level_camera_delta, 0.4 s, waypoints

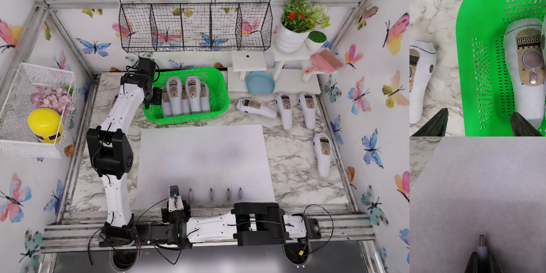R -108 873 161, -24 58 78, 97 14 20, 9. L -229 766 551, -17 90 41, 98 17 4, 69. Camera 894, 1 90 44, 100 -2 0

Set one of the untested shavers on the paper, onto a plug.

R500500500500500500491 L434476490493511512501
